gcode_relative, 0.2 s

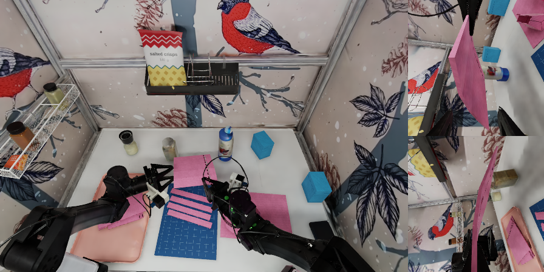R 298 -39 214, 76 64 -10, -14 1 -99, 2. L 333 91 198, 47 -88 -8, -15 1 -99, 55. Camera -86 -64 875, 67 4 -74, 4 -100 -2

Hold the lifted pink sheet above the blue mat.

T1 G91 G1 X0.0 Y0.0 Z0.0 A0.0 B0.0 C0.0 S0.0
T2 G91 G1 X7.8 Y-10.5 Z-1.0 A0.0 B0.0 C0.0 S55.0
